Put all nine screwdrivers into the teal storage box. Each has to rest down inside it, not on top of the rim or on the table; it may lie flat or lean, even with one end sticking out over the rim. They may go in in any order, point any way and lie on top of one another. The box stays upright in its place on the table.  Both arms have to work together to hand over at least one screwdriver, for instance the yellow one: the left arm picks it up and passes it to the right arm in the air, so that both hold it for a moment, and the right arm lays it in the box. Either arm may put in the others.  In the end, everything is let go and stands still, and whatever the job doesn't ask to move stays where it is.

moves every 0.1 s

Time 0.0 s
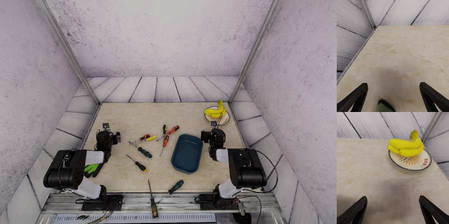C549 R570705385511547587599491492087 L400707381475546585597511522087

L514501493496498495500
L527502487492496491500
L530501485491495490500
L529499484489491488500
L527502482486488486500
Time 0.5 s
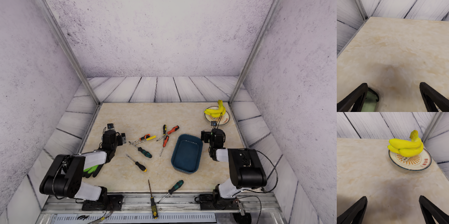C549 R570705385511547587599491492087 L410707378480554582598504521087

L530504478483486484493
L529505476481485484493
L526507473479483485491
L525508472479482486495
L524509471478481487493
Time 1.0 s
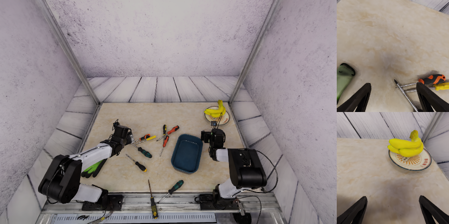C549 R570705385511547587599491492087 L427706372487574566593487534075

L523512471477481488495
L523512470476481489492
L525511470477482488495
L527510469476482489495
L528509468476482489500
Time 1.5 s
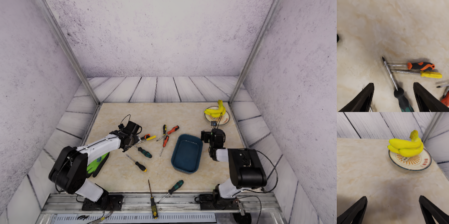C549 R570705385511547587599491492087 L440709366490590543583483553065

L530508468476482490500
L530507467476481491500
L531506467476482493500
L528506468477483494500
L521505471480486496500
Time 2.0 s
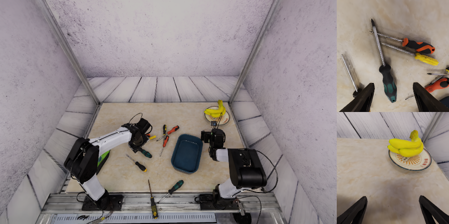C549 R570705385511547587599491492087 L455710359498598521570487570064

L516504472482488498500
L512503476485490500500
L512502479487492501500
L509502481489493501500
L506501483490494502500
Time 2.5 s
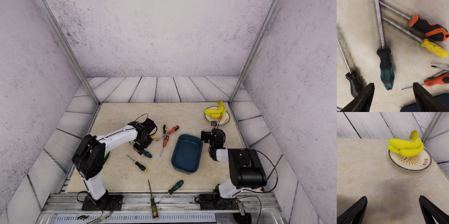C549 R570705385511547587599491492087 L462711354501600508562493578064

L504501484491495502500
L503501486492495502500
L503501486492496502500
L504501486492496503500
L502501488493497503500
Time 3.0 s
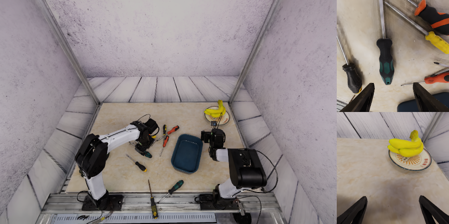C549 R570705385511547587599491492087 L465711352502600504559496581064

L499501489494498503500
L495501490495498504500
L494500490495499504500
L494500491495499504500
L495500491495499504500
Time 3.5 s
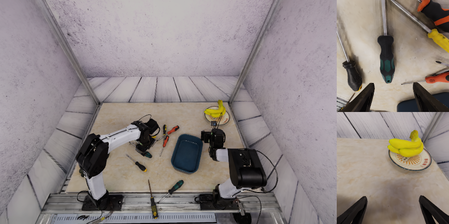C549 R570705385511547587599491492087 L466711351502600502558498582064

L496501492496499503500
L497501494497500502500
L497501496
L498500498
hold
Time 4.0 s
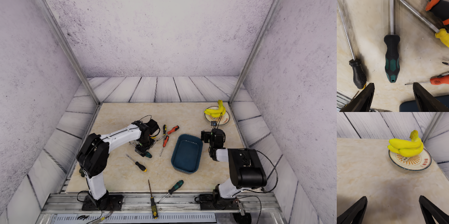C549 R570705385511547587599491492087 L465711350499600499557502582064

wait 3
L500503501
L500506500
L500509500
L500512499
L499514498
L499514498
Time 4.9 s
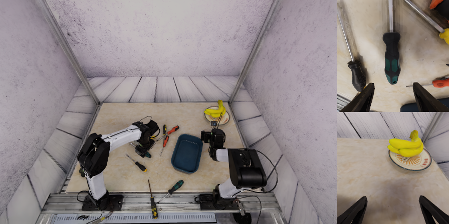C549 R570705385511547587599491492087 L464713349499600498557502582064

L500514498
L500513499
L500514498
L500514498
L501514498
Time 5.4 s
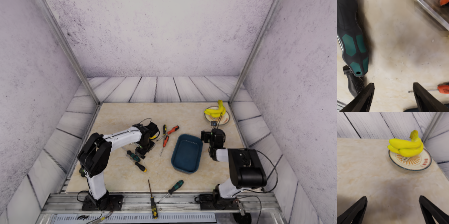C549 R570705385511547587599491492087 L464717348499600498557502582064

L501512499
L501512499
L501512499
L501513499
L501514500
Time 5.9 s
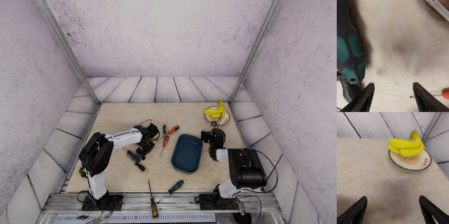C549 R570705385511547587599491492087 L464720348499600498558502582064

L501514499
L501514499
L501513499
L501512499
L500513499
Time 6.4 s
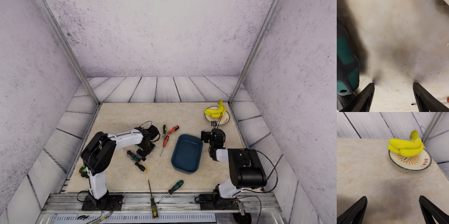C549 R570705385511547587599491492087 L464724348499600498558502582064

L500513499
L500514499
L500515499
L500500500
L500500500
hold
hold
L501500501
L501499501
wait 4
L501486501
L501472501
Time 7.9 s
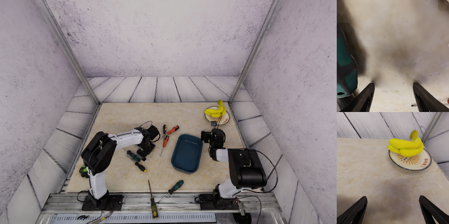C549 R570705385511547587599491492087 L464724349499600498558502582064

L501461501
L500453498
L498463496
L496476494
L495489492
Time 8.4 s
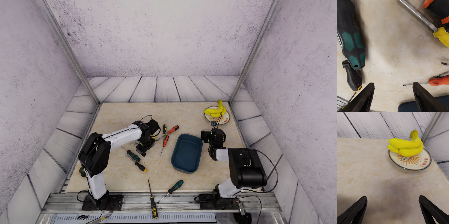C549 R570705385511548587599491492087 L466713350500600499557501582064

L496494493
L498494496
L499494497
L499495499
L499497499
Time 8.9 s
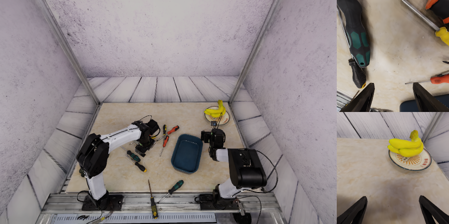C549 R570705385511548587599491492087 L465711349500600499558501582064

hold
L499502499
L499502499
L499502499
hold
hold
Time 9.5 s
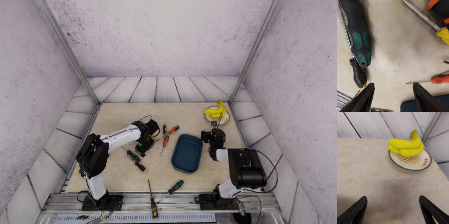C549 R570705385511548587599491492087 L465711349499600498558502582064

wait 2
L496500487501501500491
L492500472501502500491
L490499465501502500495
L495497477
L497498485503500498500
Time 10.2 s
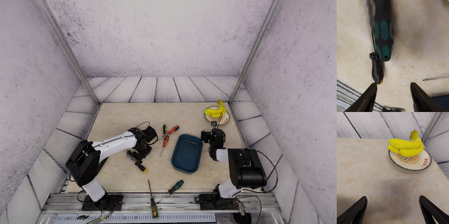C549 R570705385511548587599491492087 L461711337498600497560503580055

L497501487
L496501486
L498499488
L500499492
L500500494
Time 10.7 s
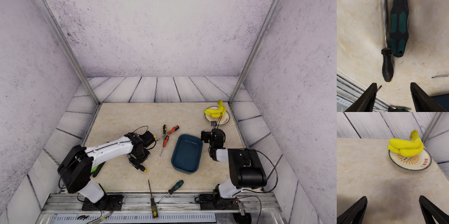C549 R570705385511548587599491492087 L459711331499600498560502580055

L500501495
L500501495
L500500495
L500500495
hold
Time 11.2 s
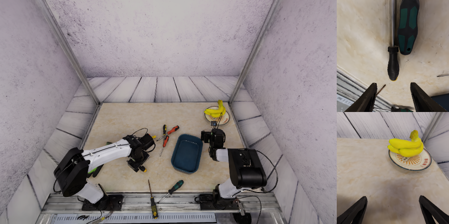C549 R570705385511548587599491492087 L458711328499600498560502580055

hold
L501500503
L502500503
L501500502
L501500502
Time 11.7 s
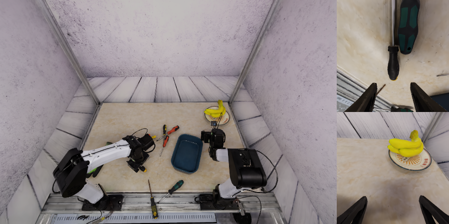C549 R570705385511548587599491492087 L458711327500600499559501580055

hold
hold
hold
L499511499500501501500
L498520499
L498525498
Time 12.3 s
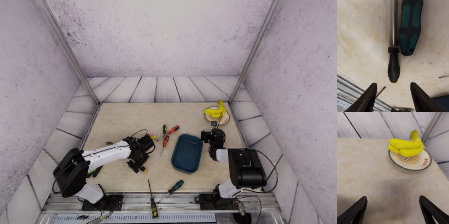C549 R570705385511548587599491492087 L458714327500600499560501580055

L499525499
L501519501
L502516503
L502514503
L502514503
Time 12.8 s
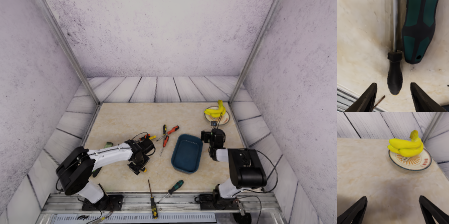C549 R570705385511548587599491492087 L458719327500600500560500580055

L500514502
L500514502
L500514501
L500512501
L499509501
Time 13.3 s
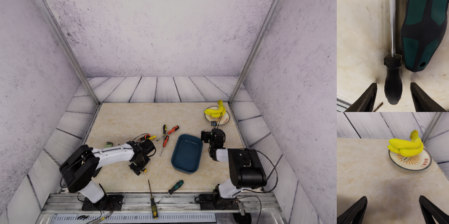C549 R570705385511548587599491492087 L459723327501600500560500580055

L499506500
L498505499
L497505499
L497505499
L497505499
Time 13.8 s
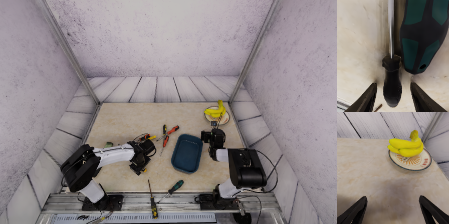C549 R570705385511548587599491492087 L459724328500600500560500580055

L498503499
hold
hold
hold
L500500500500501500460
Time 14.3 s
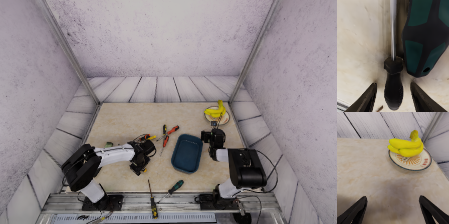C549 R570705385511548587599491492087 L458724327499600499560501580046

L500500500500501500460
L500500500500501500464
L500500500500500500475
L500500500500500500475
L500500500500500500475
R498481500 L500482500
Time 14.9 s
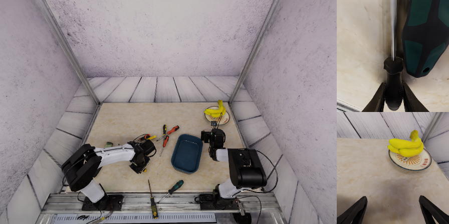C549 R570706384511548587599491492087 L458724327499600499560501580025

R496462499 L500465500
R489449499497499504500 L503449502500504497490
R481444499494497507500 L508438506500507492490
R473465493487496511500 L509445507499512488490
R467488485480495514500 L510456505497516485490
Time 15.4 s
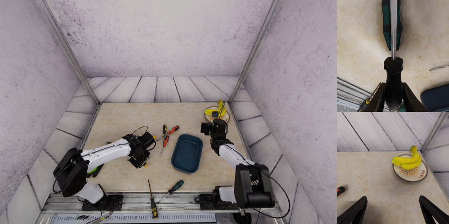C549 R565685387506548587600496495087 L461708331506600501566495575025

R464505480477495516500 L511467506496518483490
R463508479477495517500 L517471508497520481490
R465505481479495517492 L522473512499521478490
R465504483480495517492 L526475515501521476490
R465505485480495517492 L527480516502521476490
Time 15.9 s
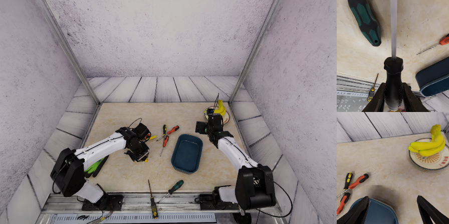C549 R553685382490567574599514501079 L465701335524597495578484561025

R464508485480495517500 L530483518504521475490
R464507485480495517493 L531484520506521474490
R464505485481495517495 L532483522507520473490
R464502486482495517494 L533482524509520472490
R464501485482495517500 L534481525510519471490
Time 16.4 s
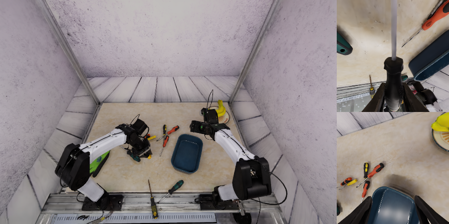C549 R540687379472577557594533502070 L471701340544589489583464542025

R464501485482495517494 L534480526511519470490
R464500485482495517500 L534479526512518470490
R463500485482495518500 L534477527514517470490
R462499485481494518500 L534476527515517469490
R461498485481494518500 L534475528516516469490
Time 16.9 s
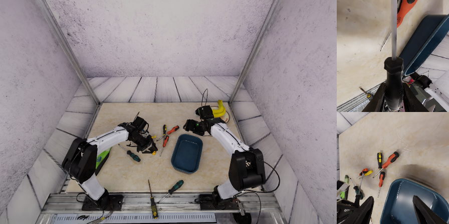C549 R528688377454580539586550499065 L479701346563576485577441523025

R460497485482494518500 L535475530516516469490
R460497483482494517500 L535474530517514469490
R462496484484495516500 L534474528517513470490
R468495486486496513500 L529473524515511473490
R473495488489497511500 L527475521513509477490
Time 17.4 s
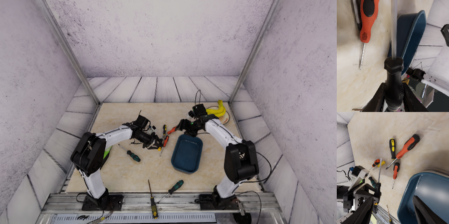C549 R516689373439576523577564493065 L488701353578561484562422507025

R477495490490497509500 L525476519512507481490
R479495491492497508500 L524477517511505483490
R482495493493497507500 L522477514510505485490
R484496493494498506500 L521478512508505486490
R485495494494498505500 L520479510507505487490
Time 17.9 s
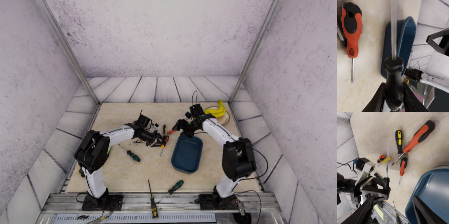C549 R510689371433573516572568490065 L492701357582555486555417499025

R485495494495498505500 L520480510506505487490
R485495495495498505500 L519479510506504487490
R488496495496498504500 L517479509506504488490
R490496497497498504500 L515478507505503489490
R493495498498499503500 L512478506505503490490
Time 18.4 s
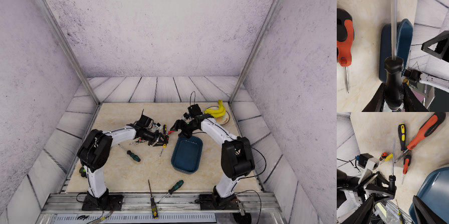C549 R508689370431571513570570488065 L495701358584552486552415497025

R494495498498499503500 L511479505504503490490
R494495498 L510480505504504491490
R494495498 L509480504504504491490
R495496498 L508483504503503493490
R497498498 L505488502503502495490
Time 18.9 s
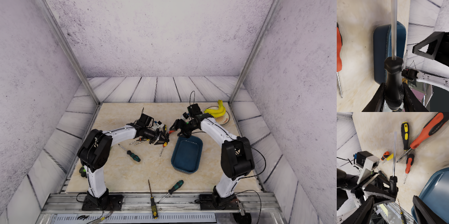C549 R506687370429570512569572488065 L497697359587547485547412494025

L503493501502501497490
L501497500
hold
hold
hold
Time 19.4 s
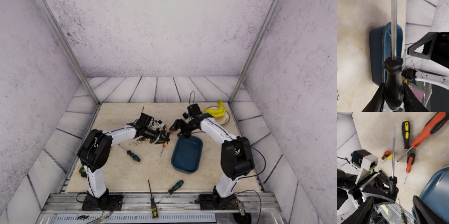C549 R506687370429570511568572488065 L498696360588545485544411492025

hold
hold
hold
R493509502
R488516503
R485521504
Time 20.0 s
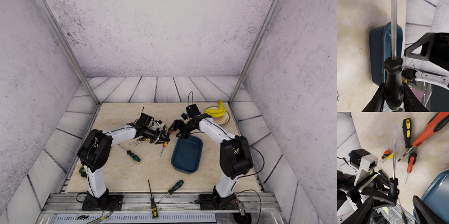C549 R504689370429570510568572488065 L498696359588545485544411492025

R488522504
R494518504
R495515504
R495512504502501498500
R495513503501501497500
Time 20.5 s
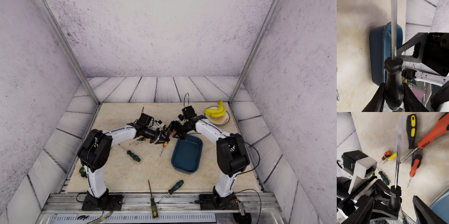C549 R499692370428568510568573488065 L498696359588545485544411492025

R495514503501501497500
R495513504501502498500
R495511505502502498500
R496509505502502498500
R499509504502502498500
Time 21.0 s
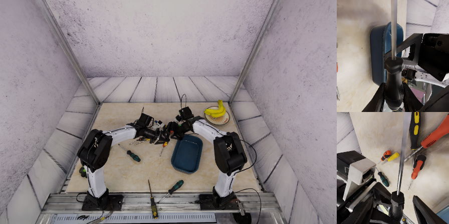C549 R496695370428569509568572488065 L498696359588545485545411492025

R502508504502502498500
R503506504502502498500
R503507503501502498500
R504507502501502498500
R503507501
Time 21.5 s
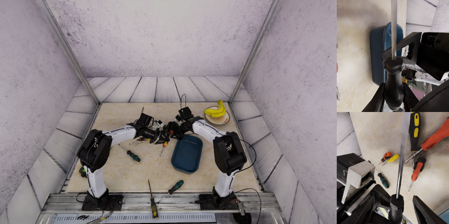C549 R496696371429569510568572489065 L498696359588546486545411492025

R503506500
R502503500
hold
hold
hold
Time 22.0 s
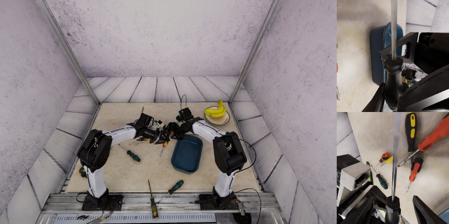C549 R497697371429570511569571488065 L498696359588546486545411492025

R501500500500500500460
R500499500500500500460
R500499500500500500460
R500499500500500500474
R501500500500500500480
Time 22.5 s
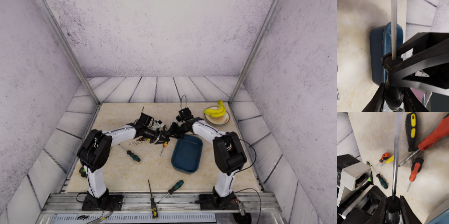C549 R496697371429570511569572488020 L498696359588546486545411492025

R501500500500500499481
R501500500500500499481
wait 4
L500500500499500500527
L500500500499500500526
L500500500499500500523
R498497501
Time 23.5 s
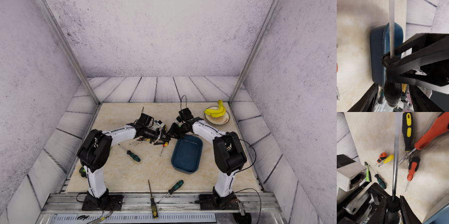C549 R497698371431572511570570487020 L498696359588546486545411492051

R497496502
R497496502
R497496502 L487493502
R497496502 L474486505
R497496502 L463479507
R497496502 L470480507
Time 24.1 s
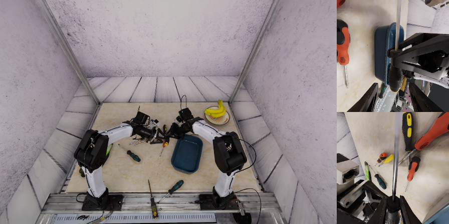C549 R497698371431571511570570487020 L491693361588546486546411495051

R505494493500501498490 L469485501504502500500
R514493484499501494490 L466493494504502502500
R522491475498502490490 L458496493505501504500
R521491477499502491490 L465497495504501503500
R523498474498504488490 L464501494504500504500
